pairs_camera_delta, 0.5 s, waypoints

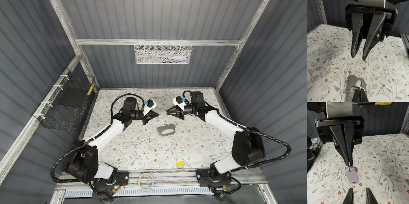R 93 61 767, -98 13 18, 2 -75 66, 15. L 21 79 761, 92 3 38, 24 72 -65, 3. Camera 876, 1 -63 -78

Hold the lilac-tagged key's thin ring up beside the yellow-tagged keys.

R: position x=-17 y=-2 z=-10 rotation rx=+1.5 ry=-2.9 rz=-0.4 grip=-1 | L: position x=-1 y=-9 z=-6 rotation rx=+4.6 ry=+3.0 rz=-2.5 grip=-3
